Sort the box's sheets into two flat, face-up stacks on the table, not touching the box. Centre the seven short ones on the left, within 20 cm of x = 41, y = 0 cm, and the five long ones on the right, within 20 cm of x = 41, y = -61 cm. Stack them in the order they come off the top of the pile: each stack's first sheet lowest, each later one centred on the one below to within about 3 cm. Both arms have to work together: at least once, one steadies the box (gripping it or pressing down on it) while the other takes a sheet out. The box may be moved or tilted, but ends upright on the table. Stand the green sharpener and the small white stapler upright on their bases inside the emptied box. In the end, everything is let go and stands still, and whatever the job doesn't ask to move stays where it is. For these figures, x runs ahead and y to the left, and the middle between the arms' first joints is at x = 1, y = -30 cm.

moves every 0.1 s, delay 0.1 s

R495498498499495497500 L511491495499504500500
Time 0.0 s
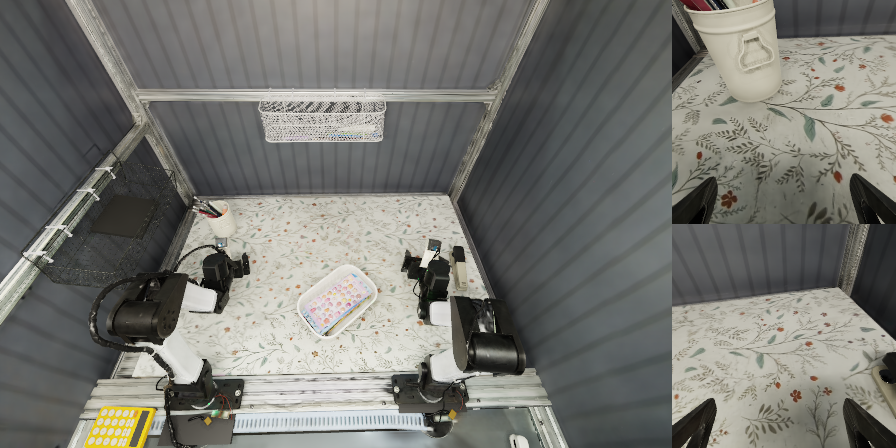C550 R574698378510531595599506488093 L408711384484543589599508514092

R490497496498491494500 L522483489497509499500
R490496496498491494500 L523481489497509499500
R488493494499488492500 L528477487497511499490
R487494493498486491500 L531483484494513499490
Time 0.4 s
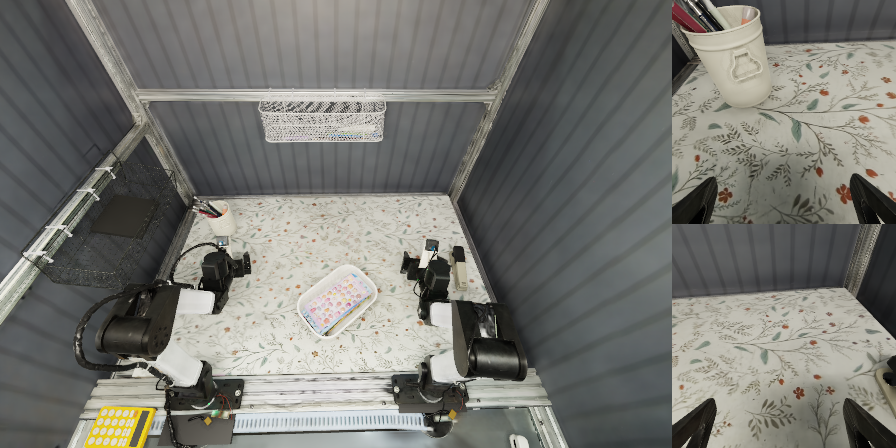C550 R572698377505532595600501494093 L413704382489543590599507509088

R485495493498484490500 L535483482493515499494
R483495492497483489494 L538480481493516499493
R481496492496482489494 L540480481493517500493
R482495492497483489500 L538482483493516500500
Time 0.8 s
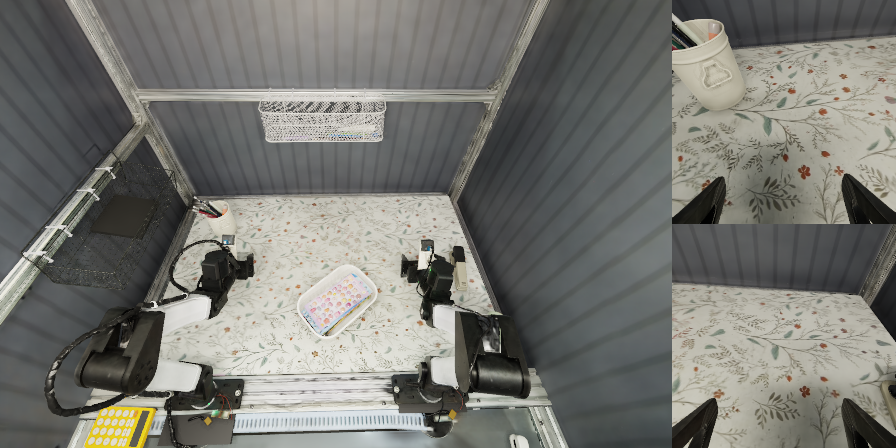C550 R569697374495535593599492508087 L424698377502547588600506494077

R481492493497482489500 L540488481493517500493
R481490494498480488500 L541494479492518500493
R482488496499482489500 L538498481493516500500
R482488495498481489495 L539498481494517499493
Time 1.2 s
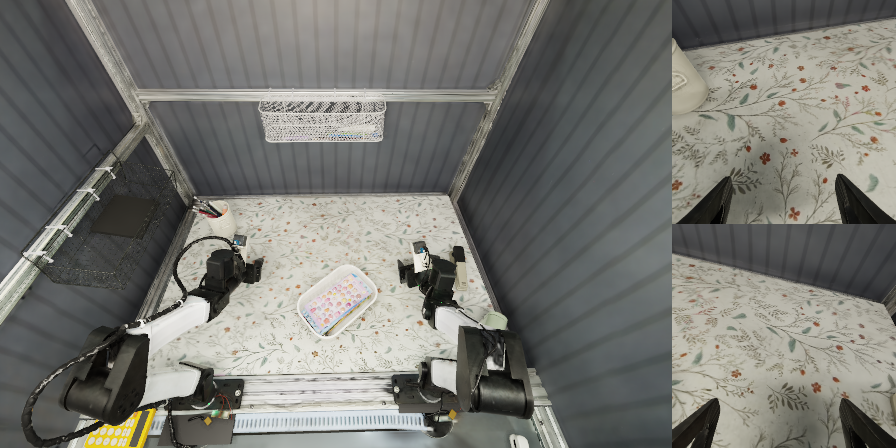C550 R564696372484540590595483524087 L435696370516554583597504478071

R480490493497480489495 L541497481495517499493
R482490494498482490500 L537495484497516499500
R482491493498482490500 L539493484497517498493
R482492492498482489500 L540492484498517498493
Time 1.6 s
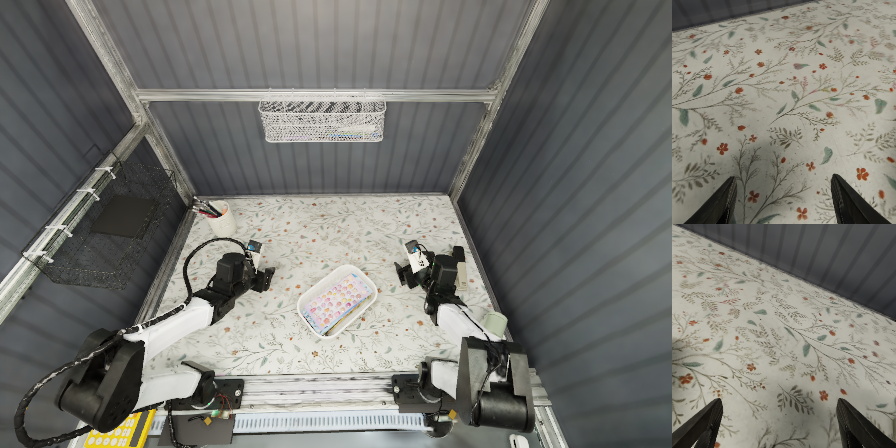C550 R560695370474545585588475540083 L446699365528560575593501464062

R483491493498483490500 L540492484498517498500
R482490492499482490500 L542493483498517497493
R481491491498481490500 L542494482497517497493
R480492491498481491500 L540495483497517498495
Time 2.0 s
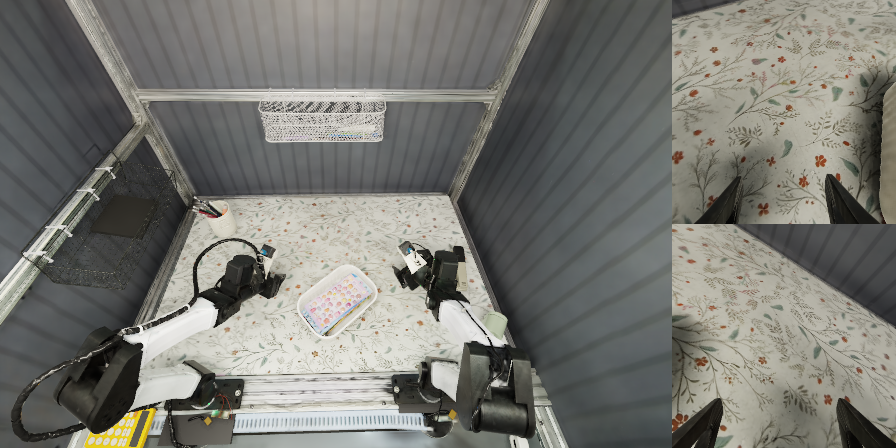C550 R557694368467551579579468553083 L458699359541562567586498449052

R478492491499480490493 L541497483496517498492
R477493490498480490493 L542498481495517498493
R479494490498481491500 L540498482495517498500
R478494489498479490500 L541498481495517497494
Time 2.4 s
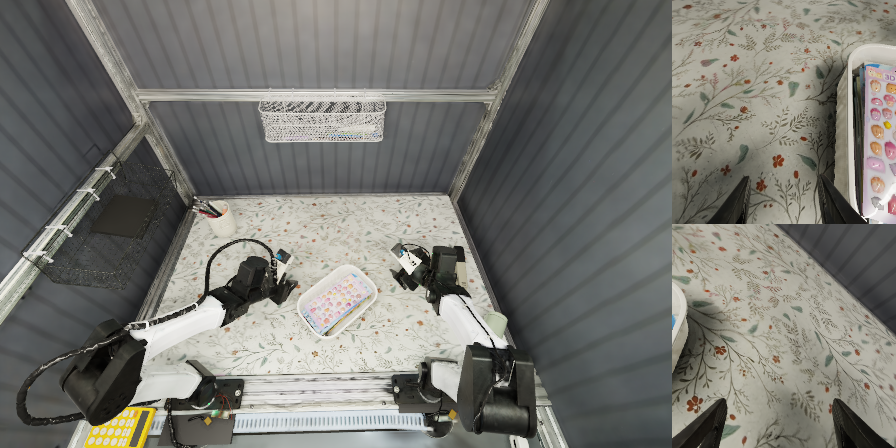C550 R552693366461557572566462565077 L470700353552565556577494436045

R476496487497477488500 L542498481495517497494
R473498485495474487495 L532497485497514498500
R472499484494473486495 L520495491499509498500
R473500483493473486495 L509494497500505498500
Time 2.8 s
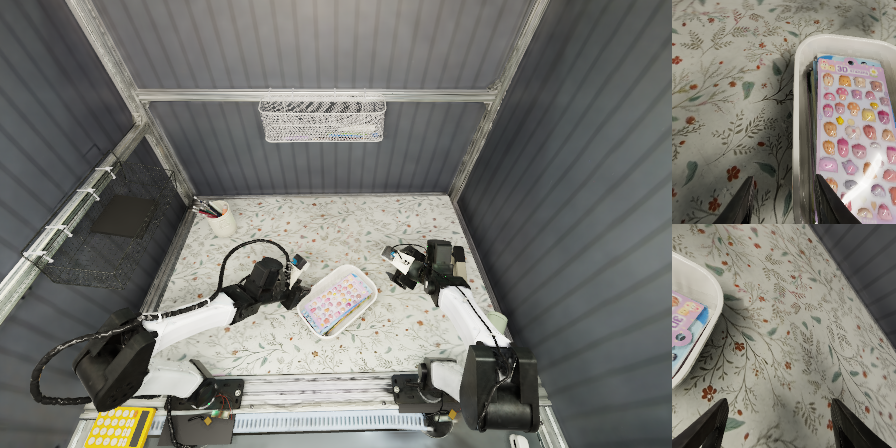C550 R545692364454565560542457580072 L479701348559566546568490428040

R474501481493474486500 L506493499501503498500
R476501480493474486500 L506494499501503499500
R478502480493475485500 L506494500501503499500
R480502481493476484495 L506494500501503499500
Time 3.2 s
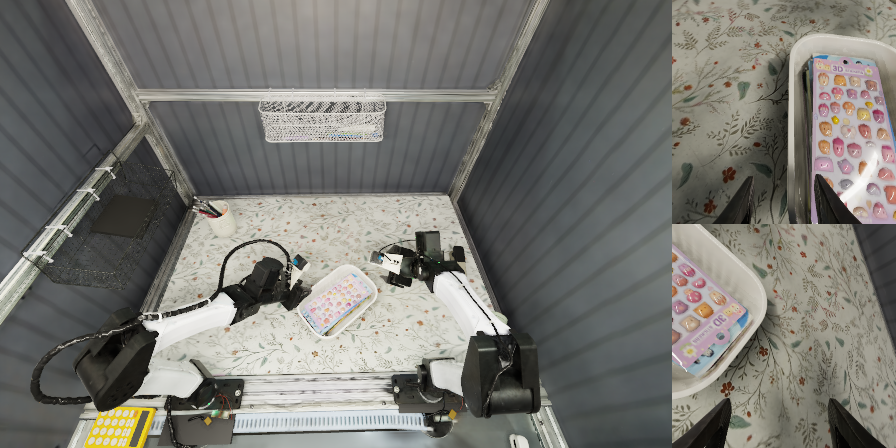C550 R538691361450573546518457588070 L479701348560566545568489427040

R481503480493476484495 L504495500
R482503480493476484495 L502499499
R483503480493476484500
R484502480493477483500
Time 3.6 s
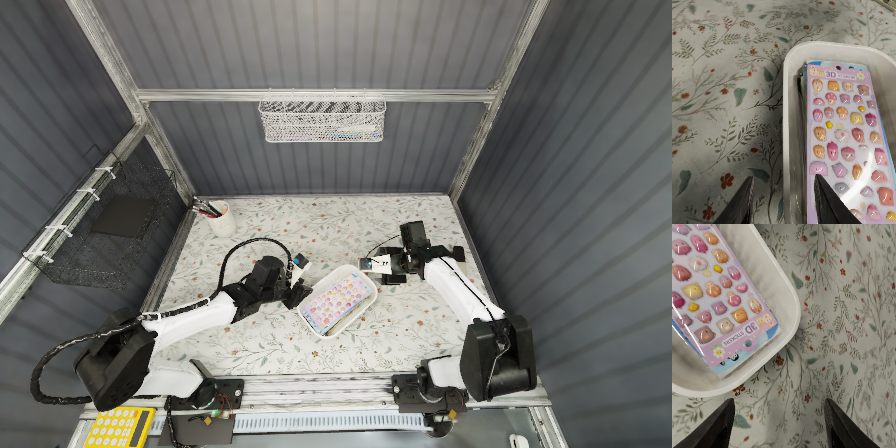C550 R531691358452582531490460591064 L480699348561565545566489426040

R484501479493477483500
R485501479493476483495
R485502478492476483495
R486502478492476482495
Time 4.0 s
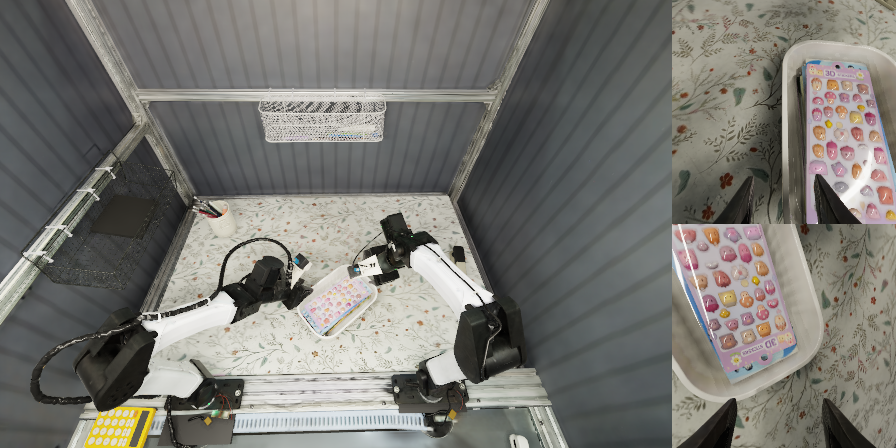C550 R525691355460590517463467587060 L480699348561565544566489425040

R488502478492477483500
R495501481493484487500
R497501482493486488500
R498501483494487488500
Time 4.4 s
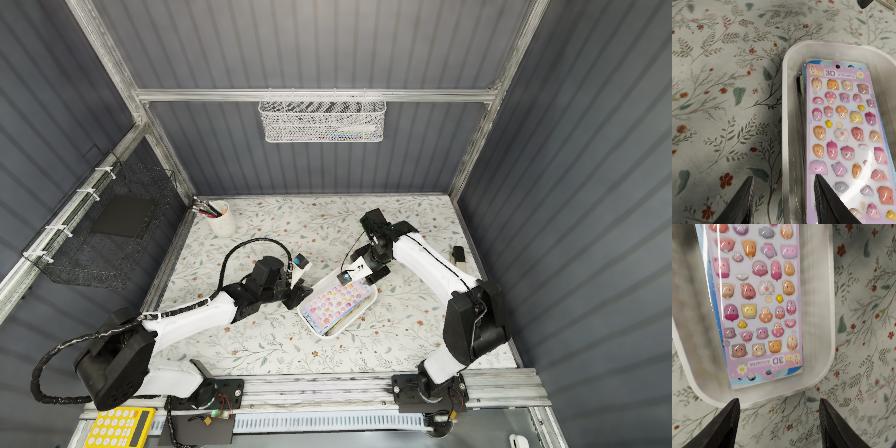C550 R520691352469595508444475579058 L480700348561565544566489425040

R495500484494486489500
R497500485494488490500
R498500486494489491500
R498499486494490491500
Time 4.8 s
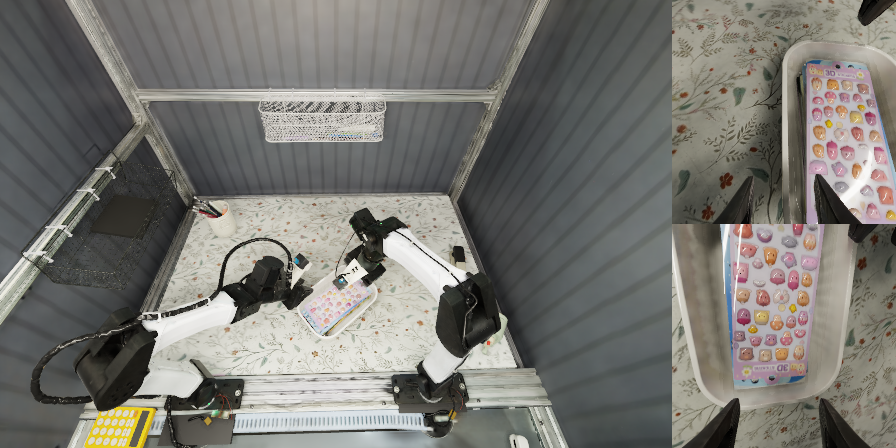C550 R517691351476597503434482573058 L480700348561565544566489425040

R497499485494489491500
R498499485494490491500
R501500487495493493500
R504500488495496495500
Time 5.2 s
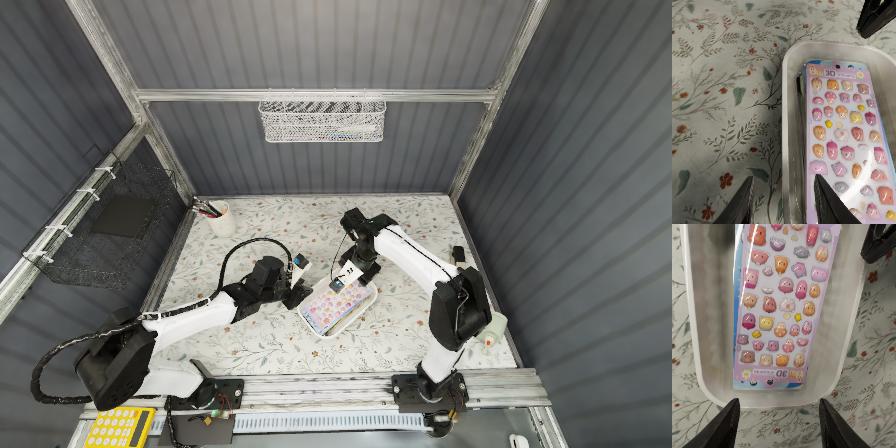C550 R515691350481598500427487567058 L480699348561565544566489425040

R505499490496497496500
R504499490496498497500
R504499491496498497500
R503499491496498497500
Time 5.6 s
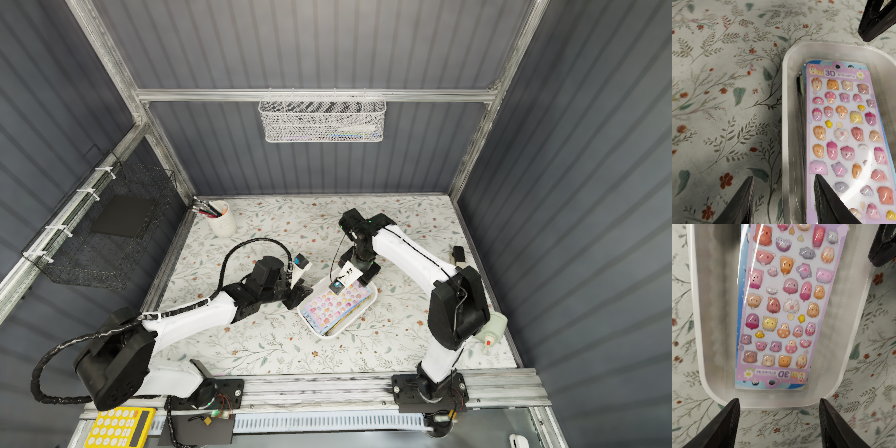C550 R515691349483598499426488567058 L480699348561565544566489425040

R503499492496498497500
R502499494497498498500
R501500496
R501501498
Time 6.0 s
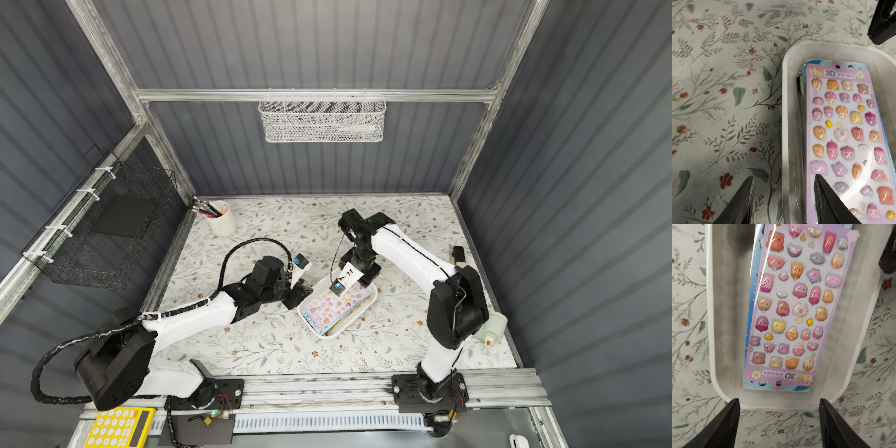C550 R516691347485599495425492566058 L480699348561565544566489425040

hold
hold
hold
L503509500500501500500
L506518501500503500500
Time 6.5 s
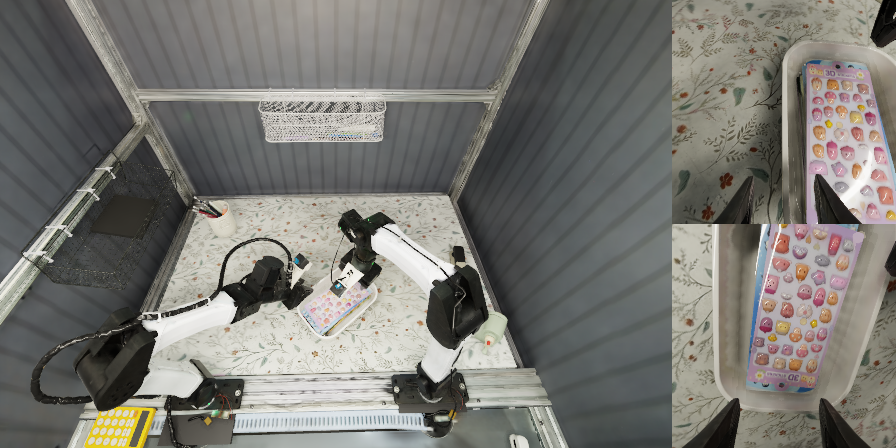C550 R516691347485599495425492565058 L480701348561566544566489425040

L508524500501504500500
L508525499501504499500
L505516497502503498490
L504507498502502498490
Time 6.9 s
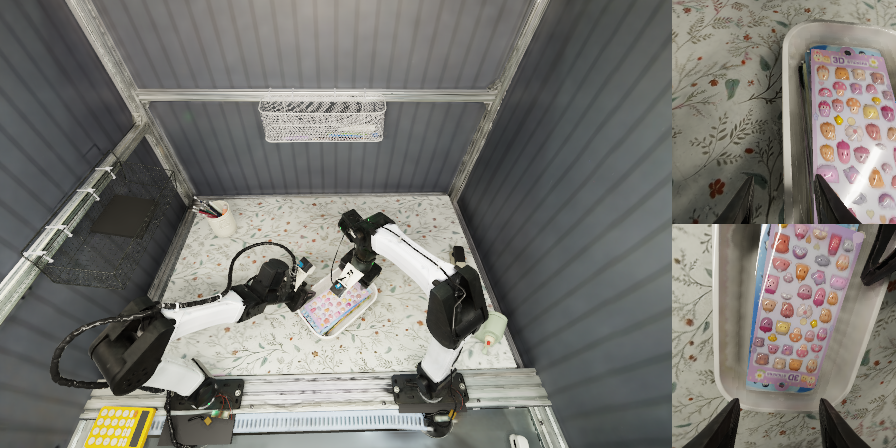C550 R516691347485599495425492565058 L482708349561568542565489425036

L502500498503502498494
L502500498502502498500
L501502497
L500503496
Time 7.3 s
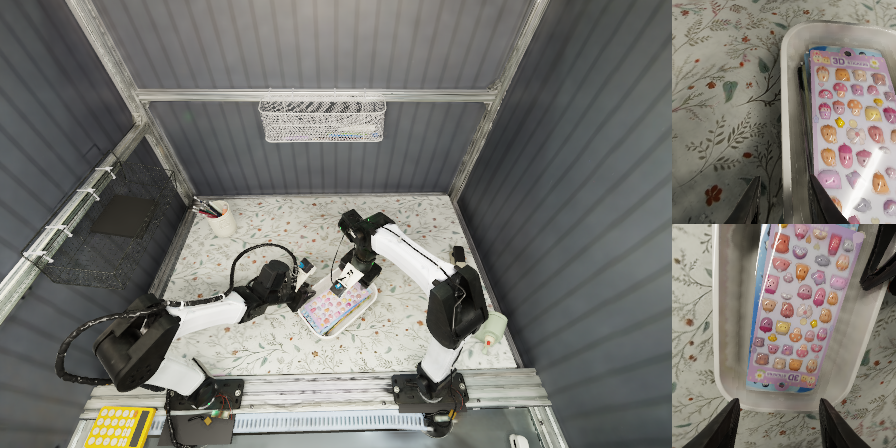C550 R516691347485599495425492565058 L483707349562566543564489424031

L499503496500501500491
L499502497500501500491
L500500498500501500495
hold
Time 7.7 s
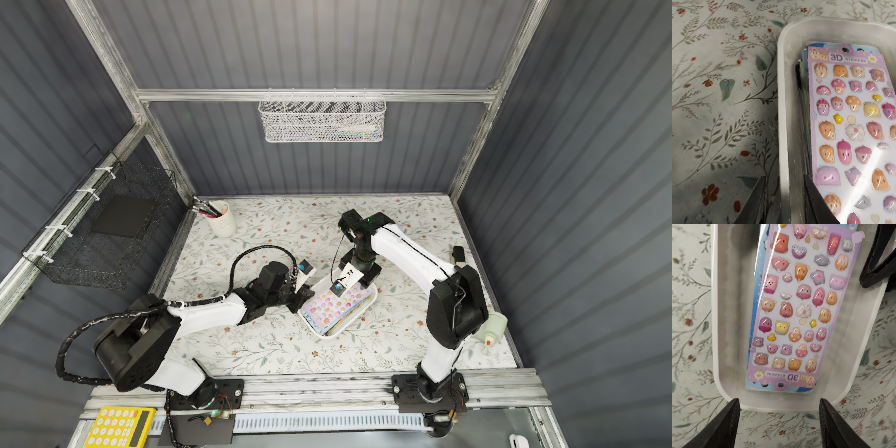C550 R516691347485599495425492565058 L483708348563566542563489423023

hold
hold
L500499500500500500493
L500499500500500500493
hold
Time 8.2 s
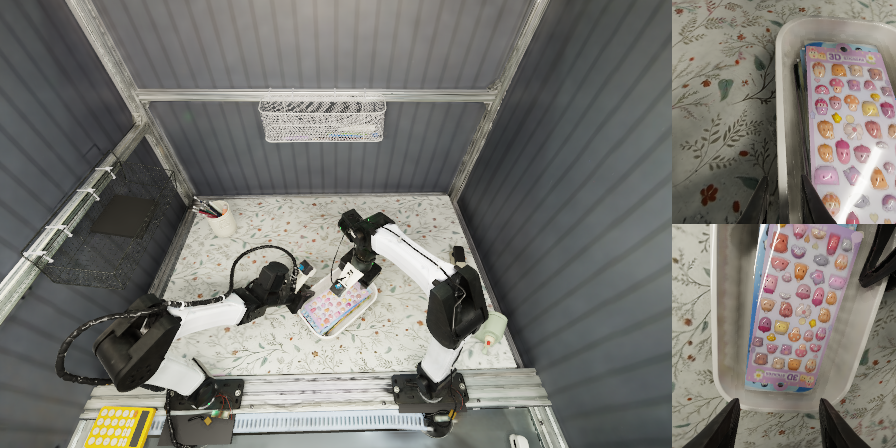C550 R516691347485599495425492565058 L483708348563566542563489423017

hold
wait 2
L500499500500500500494
L500499500500500500494
hold
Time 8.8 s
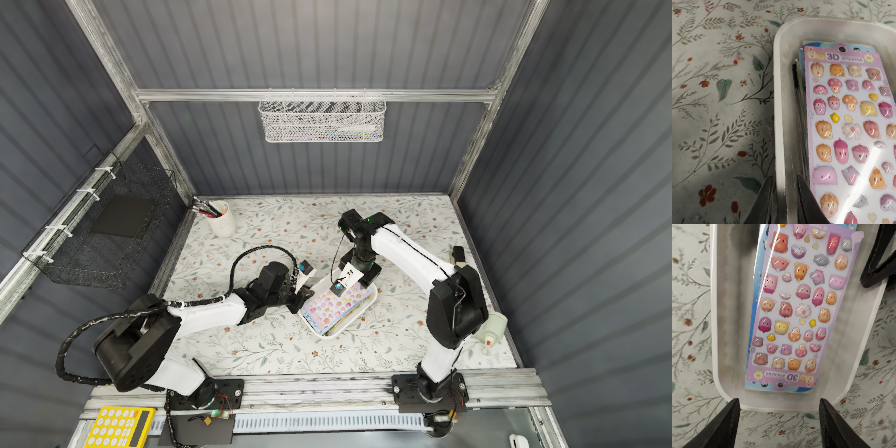C550 R516691347485599495425492565058 L483708348563565541562489423012

L499500501
L499500501
L499500501
L499500501
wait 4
L499500501500499500495
L499500501500499500495
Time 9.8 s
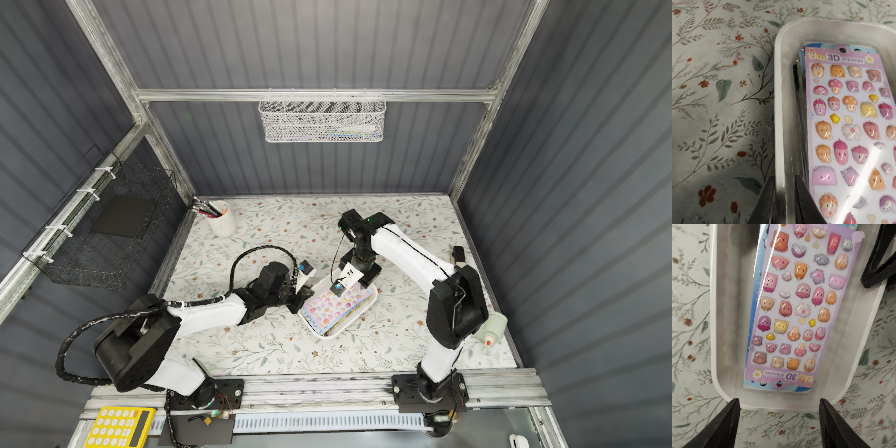C550 R516691347485599495425492565058 L483708348563565542563489423008

hold
hold
hold
hold
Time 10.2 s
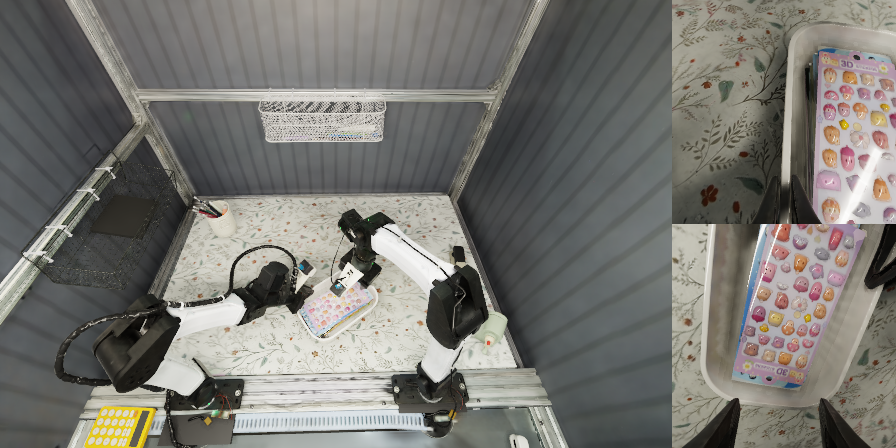C550 R516691347485599495425492565058 L483708348563565542563489423007

L500501500500500500493
L500501500500500500493
L500501500500500500494
hold
